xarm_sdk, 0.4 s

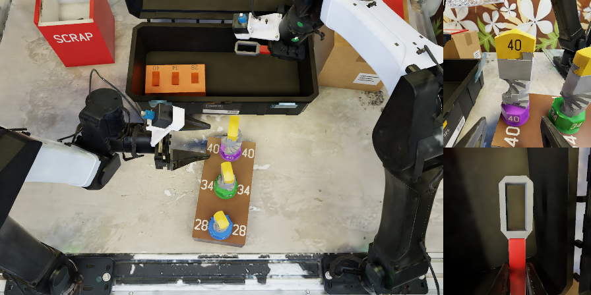R 468 -129 112, 27 14 -95, 96 -13 25, 16. L 243 30 125, 0 -99 -11, -100 0 0, 57. Camera 4 9 721, 35 -2 -94, -1 -100 2
right.set_servo_cartesian([467.6, -128.8, 112.4, 165.1, -10.0, 84.7])
right.set_gripper_position(145)
left.set_servo_cartesian([242.8, 29.6, 125.2, 178.7, -83.4, -88.7])
left.set_gripper_position(528)

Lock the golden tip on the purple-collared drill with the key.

right.set_servo_cartesian([456.2, -106.7, 72.4, 172.6, -14.3, 86.8])
right.set_gripper_position(0)
left.set_servo_cartesian([242.7, 29.6, 125.2, 178.9, -83.4, -89.0])
left.set_gripper_position(538)
